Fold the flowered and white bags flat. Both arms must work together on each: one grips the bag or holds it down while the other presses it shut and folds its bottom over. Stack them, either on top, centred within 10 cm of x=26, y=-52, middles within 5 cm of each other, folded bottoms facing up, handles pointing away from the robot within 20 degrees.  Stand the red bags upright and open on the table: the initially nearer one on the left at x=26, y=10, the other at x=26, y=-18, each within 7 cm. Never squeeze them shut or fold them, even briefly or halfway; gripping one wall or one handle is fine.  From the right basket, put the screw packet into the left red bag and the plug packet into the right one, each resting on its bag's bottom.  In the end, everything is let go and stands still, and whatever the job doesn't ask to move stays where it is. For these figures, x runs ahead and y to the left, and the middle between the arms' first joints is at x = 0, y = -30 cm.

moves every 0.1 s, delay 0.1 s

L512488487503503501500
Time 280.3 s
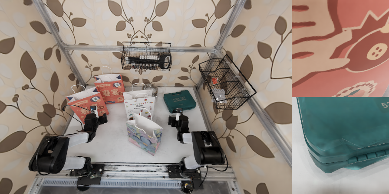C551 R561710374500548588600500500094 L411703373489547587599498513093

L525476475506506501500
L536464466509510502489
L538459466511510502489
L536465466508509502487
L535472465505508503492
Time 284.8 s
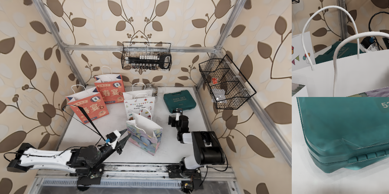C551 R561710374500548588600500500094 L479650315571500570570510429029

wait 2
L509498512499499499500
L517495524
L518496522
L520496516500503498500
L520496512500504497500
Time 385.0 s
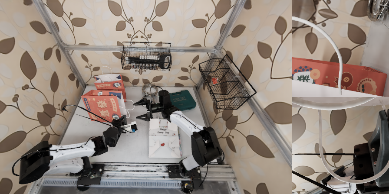C551 R485655349402511486516586452085 L467672353525515596522595479003

R507494498503501501500
R504496498
hold
hold
hold
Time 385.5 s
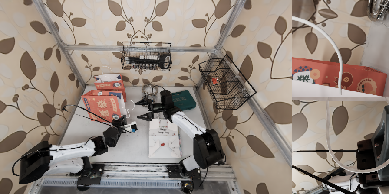C551 R487653349401510488515588454085 L467672353525515596522595479003

hold
hold
R511497503503503498500 L487493499500498494500
R522494506505506495500 L474487498501496488500
R530490509508510493500 L462479498502494483500
R530485510511511491500 L458479498502493480500
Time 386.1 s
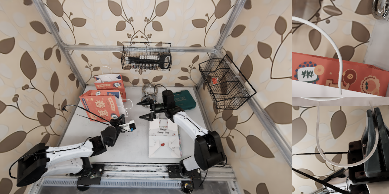C551 R491654350401513492515588455085 L463669353523512597528594481003

R521489507510509492500 L470489498500496485500
R521492508510509490500 L473493499499497486500
R523495510509511488500 L472493499498498486500
R521494510509510489500 L475494499498499487500
R522490510511510488500 L474489499500499485500
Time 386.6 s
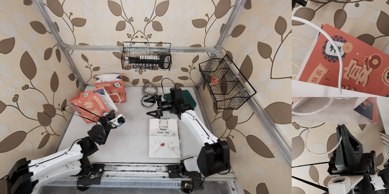C551 R502649353403524508519591463085 L448659354515504599549587489003

R524489510512511486500 L474488499500499484500
R520491510510509488500 L479490500499500487500
R524489511511510487500 L478484498501500484500
R527488511512511485500 L477480498502500482500
R521490510510509488500 L483482498502500485500
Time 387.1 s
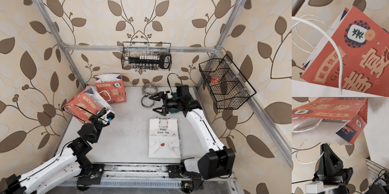C551 R510645357409535523529592472085 L436654355509501600563577493003

R524487509512509486500 L481480496503500483500
R527486510513509484500 L479480495503500481500
R534481514515510482500 L472480494504498478500
R537479514516510480500 L471480492504497477500
R539481513515510479505 L474481490505498476500
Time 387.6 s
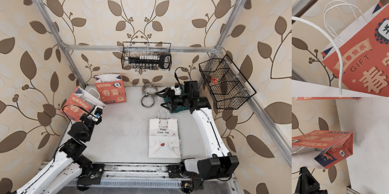C551 R521638361421545541542589483085 L424647355500497600578563502003

R540484512514509478505 L474483489504498476500
R542487513512509477500 L475488489504498476500
R543489514511508477500 L476491489503498477500
R532496511507505482500 L486494491503500482500
R532497510506505482500 L487495491503500482500
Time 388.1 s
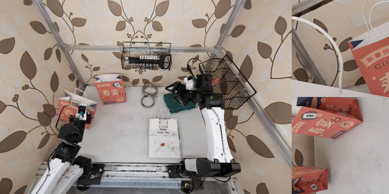C551 R537628364439553559562578494090 L411643352489494599590541513003

R535495510506505482500 L485495489503499482500
R532493510505505484500 L485494490503499484500
R535492510506505483500 L484494489504498483500
R537493509505505482500 L485495489504499482500
R534495509504505484500 L487496489504499484500
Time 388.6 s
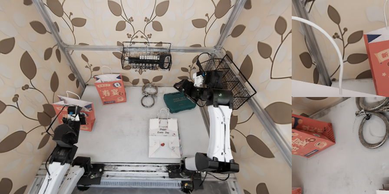C551 R550624366454558568576565496090 L403643349481496598595525520003

R538494510504505483500 L485497488504498483500
R539495509504505482500 L486499488504498483500
R538495510504505484500 L486499489504498484500
R539496510503505483500 L491503491503500486500
R541496510503505482500 L496506493504501488500
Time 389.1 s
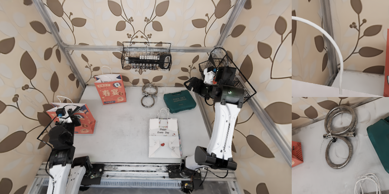C551 R564619367472560575587549493090 L393645345471500596595508529003

R540495510502505483500 L498507494504502491500
R542496510502506483500 L501510497503503493500
R543496510502506483500 L503514500502503495500
R542498510501506484500 L505513501501503496500
R543498511501507483500 L505507501502503497500
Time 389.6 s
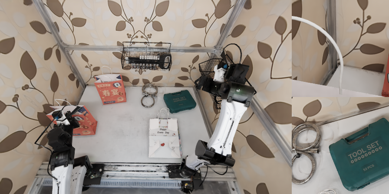C551 R580616369491561579595530488090 L391649344469502595595501531003

R545497512501507483500 L504504500502502497500
R545497512501507483500 L503503501502502497500
R534497511501505488500 L503504501502502497500
R529498511501504490500 L504504501502502497500
R526497511501503492500 L504503501502502497500
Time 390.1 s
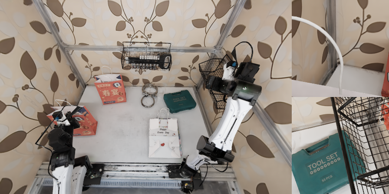C551 R595615370507561579597513481090 L391649343469501595595500531003

R527496512502503492500 L503503501502502498500
R525497512502503493500 L502502501
R521499511501503494500 L502501500
R519498511501502495500
R517497511502502495500
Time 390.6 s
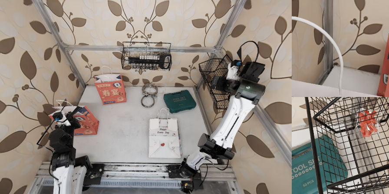C551 R602615370514560579598505479090 L392650344471500596596498529003

R516498510501502496500
R515499509501503497500
R516499510501503497500
R513501509501502498500
R511500509 L499500500499500500525
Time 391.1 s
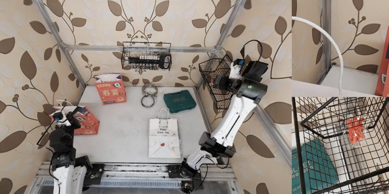C551 R606614371517559579597502477090 L392650344471500596596497528003

R508500509 L499500500499500500525
R507500509 L500500500499500500516
R506500509
R506501509
R505501508
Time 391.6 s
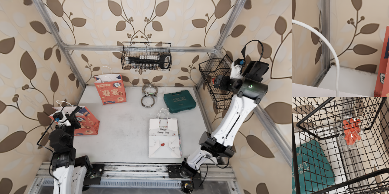C551 R607614371518559579597500477090 L392650344472500596596497528027

R504500506
R502500503
L499498500
L499498500
R499498499
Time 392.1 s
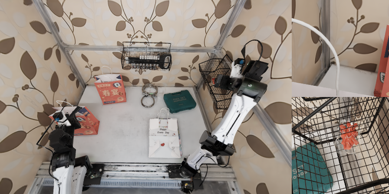C551 R609614373519558579597500477090 L392650344472501596596497528027

R499499499
R499499498
hold
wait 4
R504505512502499500500 L503500491
R509510525504499499500 L506500482
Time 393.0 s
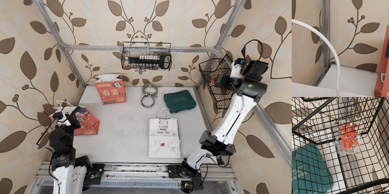C551 R609614373519558579597500476090 L392650344472501596596497528027

R511511532506498499500 L508499477
R514508537509498498495 L509500474
R513504541511497497495 L509504474
R512503540511496497492 L508508476
R511507542510495497490 L509507486497501499500
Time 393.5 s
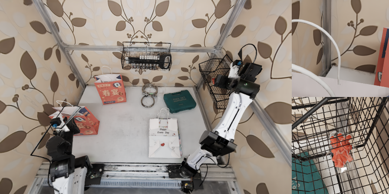C551 R615621383520555581597501476084 L395648335472498596596497528027

R511514546509494498490 L511508495497502499500
R509518543507494499495 L511507500497503499500
R505527536502494501500 L513501502499504500500
R501533529498494501500 L513494502500504500500
R497526521498494501500 L512493503500504500500
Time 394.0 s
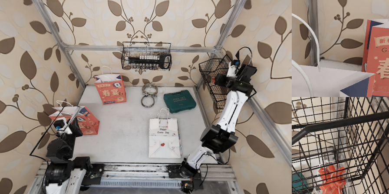C551 R621628395519549585598500478073 L401649333480501598598497520027

R496526517497494501500 L514491511499505499500
R496525515497494501500 L516490518498504499500
R496526514496493500500 L525486524498509499500
R496527514496493500500 L527483529500506498500
R496527513495494500500 L521482532502500496500
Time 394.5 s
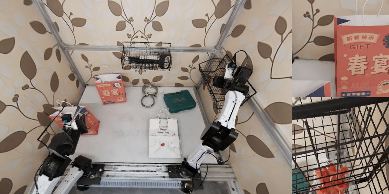C551 R621635399516552584598501481073 L412646339494506600600500506027

R497528512495495501500 L521482535503498495500
R498524511496496501500 L513484525504497495500
R499524510496496501500 L510483526505493495500
R500524510495497501500 L510482528506492494500
R500525510495497501500 L515484535505491495500
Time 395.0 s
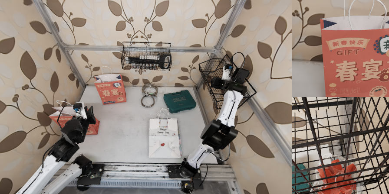C551 R621640400513554583599501484073 L419645351493510599600500507027

R500523509495497501500 L510488526505492495500
R501520507496498500500 L509489525506491495500
R501516506497498500500 L509488527507489494500
R501514505497499500500 L513486534507488494500
R501514505497499500500 L510490526506491495500
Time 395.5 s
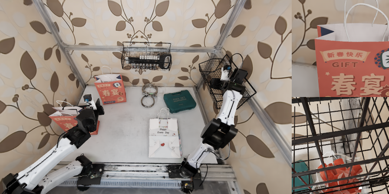C551 R620643402511556582599502485073 L426644365483511598598500518027

R501514505 L509494525506491495500
R501513504 L509491525508490494500
R502510503 L515492534508489494500
R501504501 L513495525506491496500
R500504499 L512497523507492496500
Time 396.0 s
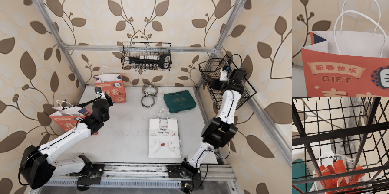C551 R621645403510557582599501486073 L433647380471510595596499529027

R500504499 L512496525508492495500
R499504499 L516498531508492495500
R499503499 L514500525506494496500
R499503499 L511499520506496496500
R499503499 L508497516507498496500
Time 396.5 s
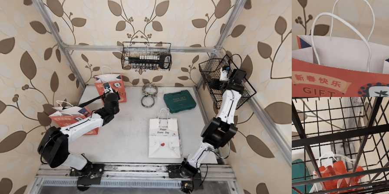C551 R621645403510557582599501487073 L438649391463507593593497537027

R499503499 L508497517506499496500
R499503499 L507501515505499498500
R499503499 L506500513504500498500
R499503499 L504499510503500498500
R499503499 L503499509
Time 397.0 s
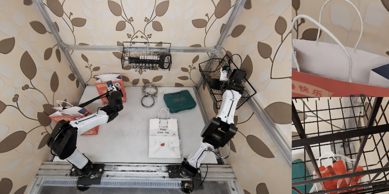C551 R621645403510557582599501487073 L442650397462503593592492538027

R499503499 L503499509502500499500
R499503499 L503502509
R499503499 L503504509502500500500
R499503499 L503503506
R499503499 L502501504
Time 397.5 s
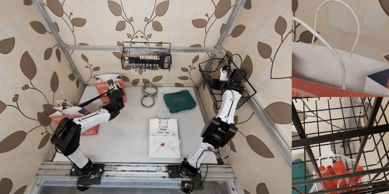C551 R621645403510557582599501487073 L443650401461502592592490539027

R500503499 L501499501
R500503499 L501498501
R499503499
R500502499
R500502499
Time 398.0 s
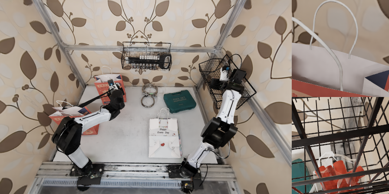C551 R621645403510557582599501487073 L443650401461501592592489538027

hold
hold
hold
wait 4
L494500513
L487500527
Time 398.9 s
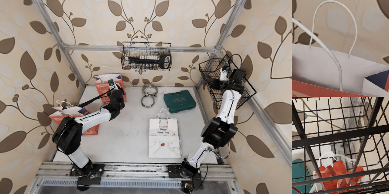C551 R621645403510557582599501487073 L443650402461501592592489538027

L487500527500500499500
L489501525
L494502522499503499500
L495502522499503499500
L493504521
